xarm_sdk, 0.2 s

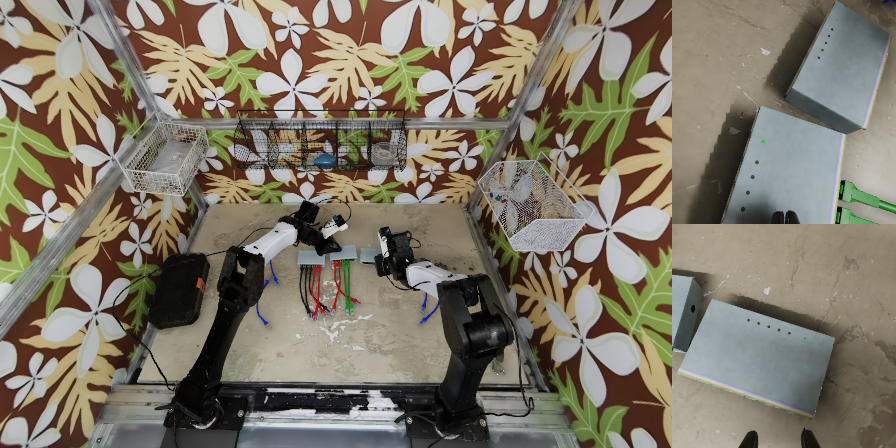R 445 -179 66, 63 16 -76, 26 -96 1, 24. L 507 -21 43, 8 -73 -68, -90 -35 26, 0. Camera -97 -48 886, 65 4 -76, 4 -100 -2
right.set_servo_cartesian([445.4, -179.2, 66.3, 178.9, -40.2, 15.9])
right.set_gripper_position(215)
left.set_servo_cartesian([507.0, -20.6, 43.0, 158.9, -43.2, -54.1])
left.set_gripper_position(0)

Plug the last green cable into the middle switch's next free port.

right.set_servo_cartesian([432.9, -211.0, 66.7, 179.9, -39.5, 22.3])
right.set_gripper_position(218)
left.set_servo_cartesian([508.5, -31.4, 72.0, 158.1, -48.2, -56.4])
